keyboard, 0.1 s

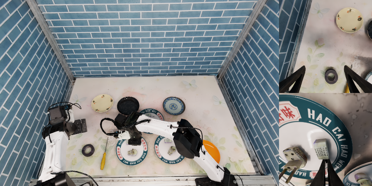R -33 874 331, 2 100 -1, 7 1 100, 4. L -352 755 363, -12 87 48, 97 1 22, 93. Camera 899, -1 79 62, 100 1 0

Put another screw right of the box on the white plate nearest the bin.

R> z12
